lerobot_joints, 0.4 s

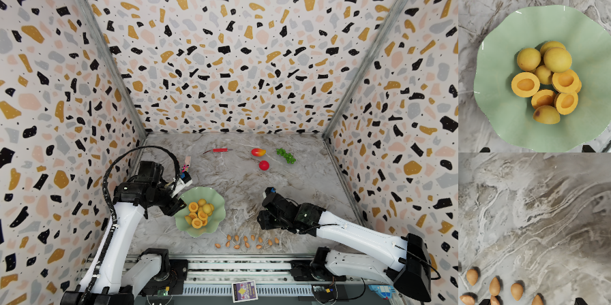R joints 56 63 45 -45 7 45, 162 -100 116, 37 30 -88, 22 -95 -24, 52. L joints -4 57 62 -73 20 41, 195 236 204, 34 -37 -87, -75 -67 -1, 58. Camera -137 54 876, 65 -1 -76, 0 -100 1
{"right_j1.pos": 56.2, "right_j2.pos": 63.0, "right_j3.pos": 44.7, "right_j4.pos": -44.7, "right_j5.pos": 6.7, "right_j6.pos": 44.9, "right_grip.pos": 57, "left_j1.pos": -3.6, "left_j2.pos": 57.3, "left_j3.pos": 61.8, "left_j4.pos": -73.1, "left_j5.pos": 19.8, "left_j6.pos": 40.6, "left_grip.pos": 63}

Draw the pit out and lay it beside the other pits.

{"right_j1.pos": 20.8, "right_j2.pos": 50.3, "right_j3.pos": 41.5, "right_j4.pos": -57.1, "right_j5.pos": -10.7, "right_j6.pos": 9.9, "right_grip.pos": 71, "left_j1.pos": -3.9, "left_j2.pos": 57.5, "left_j3.pos": 61.4, "left_j4.pos": -73.7, "left_j5.pos": 19.8, "left_j6.pos": 40.7, "left_grip.pos": 63}
